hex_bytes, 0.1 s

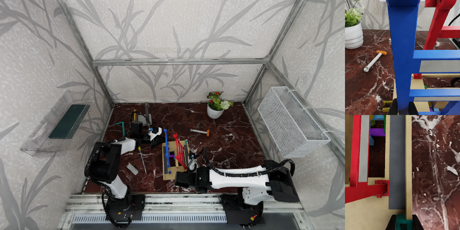R 92 795 242, -4 87 49, 100 0 9, 16. L -51 748 427, 98 21 8, 8 0 -100, 9. Camera 888, -1 77 64, 100 1 0

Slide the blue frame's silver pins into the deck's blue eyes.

800800800800800800EBB80080C7FE800800800FFF
